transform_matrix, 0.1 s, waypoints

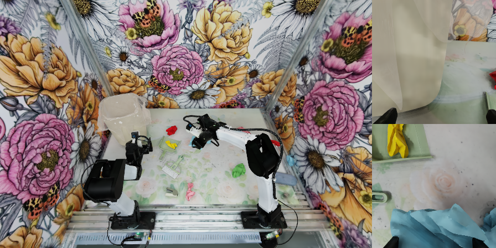R 403 -4 76, 26 41 -87, 84 -54 0, 65. L 395 319 113, 96 6 -27, 6 -100 2, 94. Camera -128 56 880, 64 0 -77, 0 -100 -1
right matrix: 0.475 0.841 0.260 0.403 0.734 -0.542 0.409 -0.004 0.485 -0.003 -0.875 0.076; gripper: 0.065
left matrix: 0.268 0.064 0.961 0.395 0.040 -0.998 0.056 0.319 0.963 0.023 -0.270 0.113; gripper: 0.094

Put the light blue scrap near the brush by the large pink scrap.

right matrix: 0.441 0.861 0.255 0.396 0.743 -0.509 0.435 -0.005 0.504 -0.002 -0.864 0.096; gripper: 0.024
left matrix: 0.267 0.064 0.961 0.395 0.039 -0.998 0.056 0.319 0.963 0.023 -0.269 0.114
